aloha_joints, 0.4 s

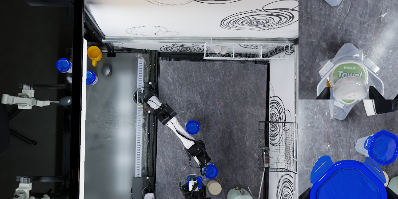R joints 11 83 86 -79 -20 -83, 272 -196 237, 17 38 -91, 98 6 20, 85. L joints -47 112 102 -70 2 15, 273 -6 151, 8 -16 -98, -89 -46 0, 53. Camera 23 256 2016, -1 2 -100, 100 2 -1
[-0.828, 1.947, 1.779, -1.221, 0.028, 0.260, 0.56, 0.188, 1.443, 1.503, -1.380, -0.341, -1.442, 0.90]

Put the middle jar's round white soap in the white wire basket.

[-0.834, 1.958, 1.760, -1.207, 0.028, 0.261, 0.55, 0.188, 1.443, 1.503, -1.380, -0.341, -1.442, 0.84]
